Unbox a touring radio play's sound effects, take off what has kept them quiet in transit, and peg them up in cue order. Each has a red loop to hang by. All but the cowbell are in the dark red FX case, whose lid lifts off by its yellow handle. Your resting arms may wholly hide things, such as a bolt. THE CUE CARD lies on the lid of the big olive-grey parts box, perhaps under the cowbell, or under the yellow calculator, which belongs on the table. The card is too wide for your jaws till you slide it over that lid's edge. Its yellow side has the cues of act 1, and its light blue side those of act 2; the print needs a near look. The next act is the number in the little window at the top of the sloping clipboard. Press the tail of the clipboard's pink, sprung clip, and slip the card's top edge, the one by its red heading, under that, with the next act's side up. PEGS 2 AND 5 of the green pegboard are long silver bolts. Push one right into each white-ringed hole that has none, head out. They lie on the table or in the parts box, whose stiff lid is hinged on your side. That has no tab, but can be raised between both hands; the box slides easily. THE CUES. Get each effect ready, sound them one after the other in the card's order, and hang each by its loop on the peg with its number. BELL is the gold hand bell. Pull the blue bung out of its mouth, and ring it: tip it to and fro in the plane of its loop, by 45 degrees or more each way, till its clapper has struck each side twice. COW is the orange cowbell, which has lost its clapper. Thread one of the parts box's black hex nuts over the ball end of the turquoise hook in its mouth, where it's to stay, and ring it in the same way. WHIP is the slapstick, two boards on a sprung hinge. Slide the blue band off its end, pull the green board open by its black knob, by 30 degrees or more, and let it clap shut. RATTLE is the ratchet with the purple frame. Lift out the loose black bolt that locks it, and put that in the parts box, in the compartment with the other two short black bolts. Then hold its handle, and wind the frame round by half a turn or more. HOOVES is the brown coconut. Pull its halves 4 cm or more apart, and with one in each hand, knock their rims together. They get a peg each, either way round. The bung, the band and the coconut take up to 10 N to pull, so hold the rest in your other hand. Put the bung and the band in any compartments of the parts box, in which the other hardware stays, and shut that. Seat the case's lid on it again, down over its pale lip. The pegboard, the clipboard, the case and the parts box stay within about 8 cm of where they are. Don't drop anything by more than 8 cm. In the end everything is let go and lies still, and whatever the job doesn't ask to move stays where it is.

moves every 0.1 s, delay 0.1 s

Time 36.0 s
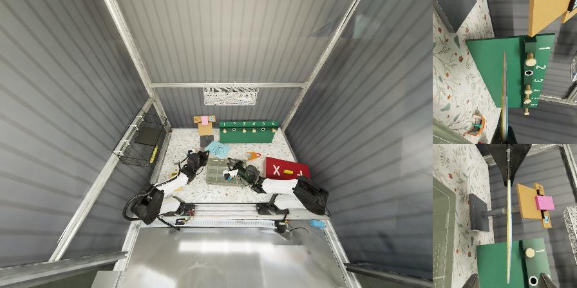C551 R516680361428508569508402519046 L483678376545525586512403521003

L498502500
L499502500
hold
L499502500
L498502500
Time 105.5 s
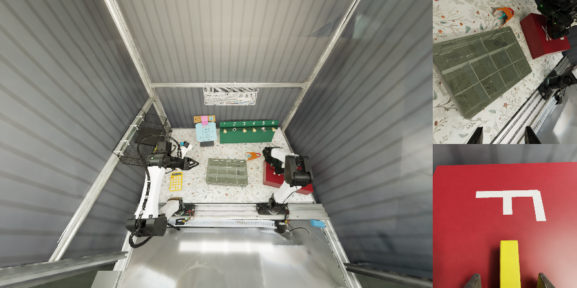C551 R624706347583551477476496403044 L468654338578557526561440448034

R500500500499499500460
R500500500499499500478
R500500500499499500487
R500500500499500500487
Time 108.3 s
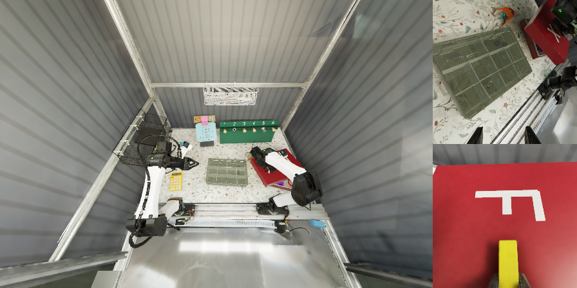C551 R601690355581552527537490407014 L468654338578557526561440448034

R460492514506473502490
R457492512506473502490
R456492511506474503490
R455493510506474503490
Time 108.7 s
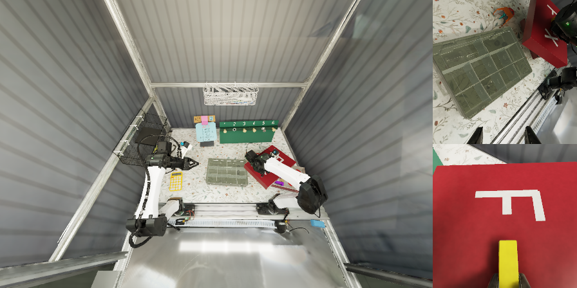C551 R589690357570552549562490422014 L468654338578557526561440448034

R455493510506474504490
R453493510506474505490
R451493510506474506490
R449493510505473507490
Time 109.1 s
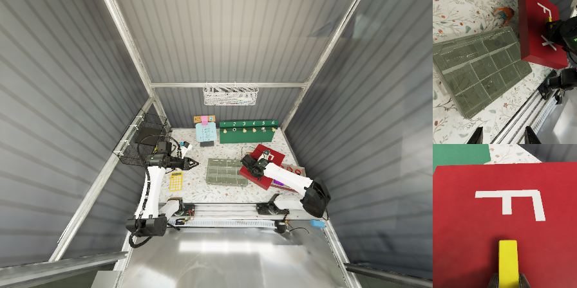C551 R575690358553551568583487446014 L468654338578557526561440448034

R447494509505472508490
R446493509504472509490
R446492509504473510490
R455490508504479510490
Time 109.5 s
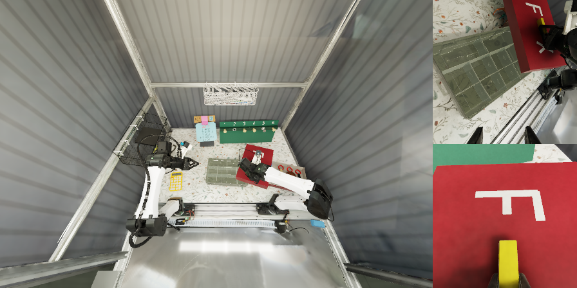C551 R564691359536551578593485467014 L468654338578557526561440448034

R459490507504481511490
R462489506504483511490
R463488505504484512490
R465487505504485512490
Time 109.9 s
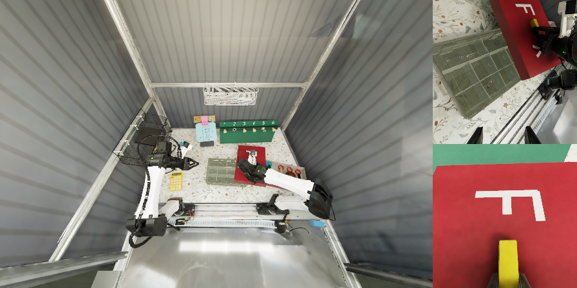C551 R556692360523552582597484483014 L468654338578557526561440448034

R470487505504488513490
R473486504504490513490
R473486504505491513490
R473485503505491513490
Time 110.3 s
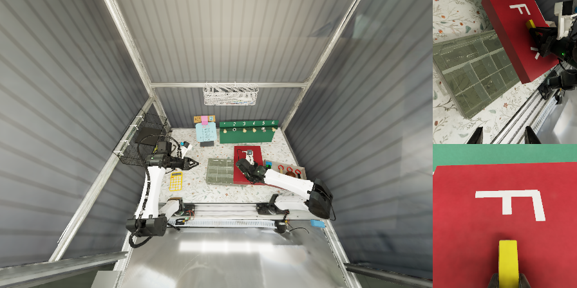C551 R552692361515554583598483493014 L468654338578557526561440448034

R473485503505490513490
R473485503504490513490
R476485503504492513490
R479484503505494514490
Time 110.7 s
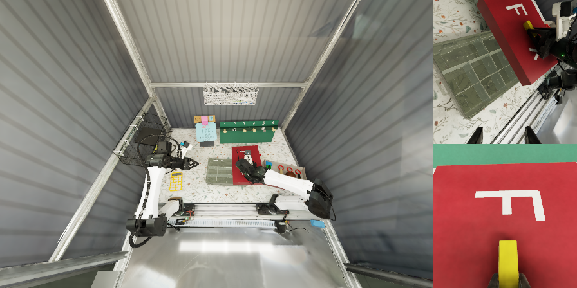C551 R549693361510554583599483499014 L468654338578557526561440448034

R481484503505496514490
R482484503505496514490
R482483503505497513490
R483483503505497513490
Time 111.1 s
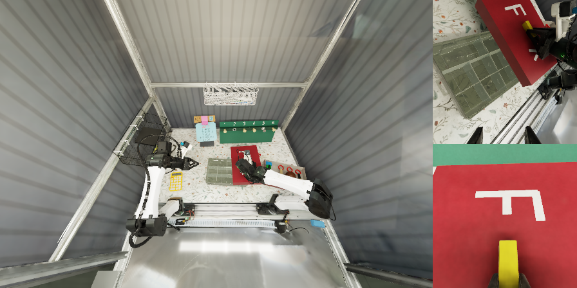C551 R548693361508554584599484501014 L468654338578557526561440448034

R485484503505498512490
R488487503504499510490
R492491503503499507490
R495495502502500504490
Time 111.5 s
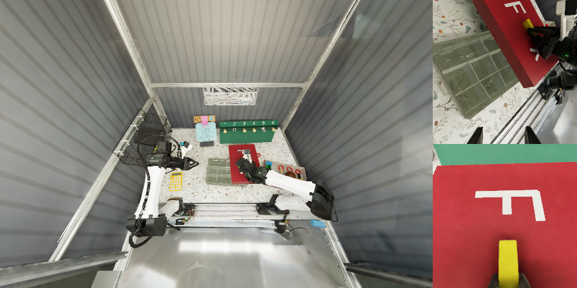C551 R545690361502552585600492503014 L468654338578557526561440448034

R498497501
hold
hold
hold
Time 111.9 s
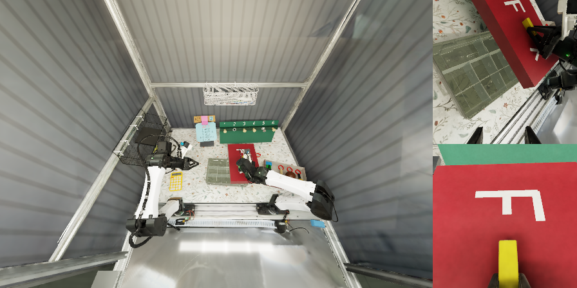C551 R543689362500551586600495503014 L468654338578557526561440448034

hold
R486500501500494499490
R471500501500487499490
R457501502500482499490
R449501503500478499490
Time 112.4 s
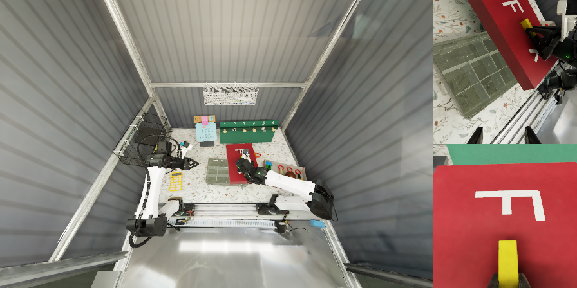C551 R540689361495551586600495508014 L468654338578557526561440448034

R454498503500481500490
R452494504501480501490
R449492504501479502490
R453494504501480501490
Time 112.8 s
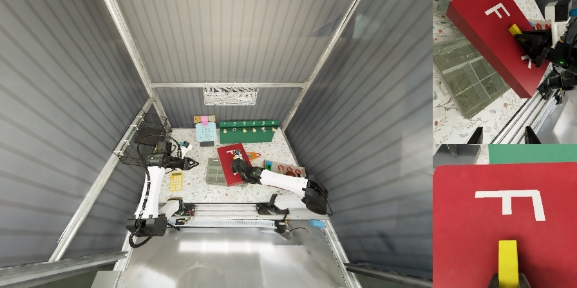C551 R528691361481553583596494526014 L468654338578557526561440448034

R451494503501479501490
R448494502502478501490
R452493502502480502490
R449493501502478502490
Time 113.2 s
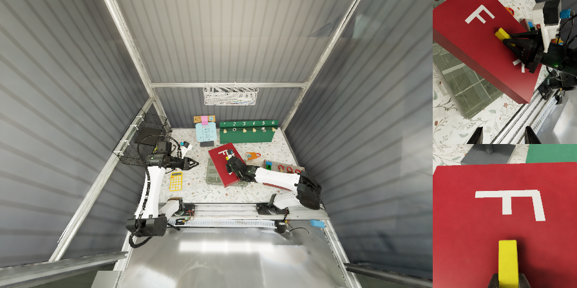C551 R514692362464553577589494545014 L468654338578557526561440448034

R448493502502477502490
R452492502502479502490
R449492502502479503490
R448492502502478503490
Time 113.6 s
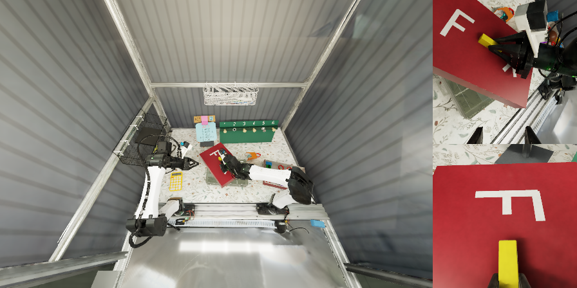C551 R503693362453554570581495559014 L468654338578557526561440448034

R454492502502481503490
R453493504502481503490
R452493507502482502490
R459492508502485502490
